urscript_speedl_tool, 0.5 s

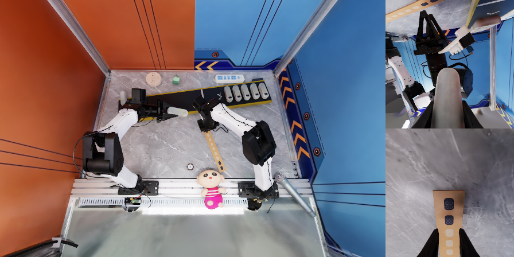R 85 816 313, 1 100 -1, 94 0 34, 26. L -82 671 346, 98 17 4, -1 -16 99, 34. Camera 853, 0 93 36, 100 0 0

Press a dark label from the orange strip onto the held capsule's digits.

speedl(in_tool([0.000, 0.000, 0.029, 0.00, 0.00, 0.00]), a=5) # right
rq_move(187) # right
speedl(in_tool([-0.002, 0.000, 0.000, 0.00, -0.01, 0.00]), a=5) # left
rq_move(216) # left
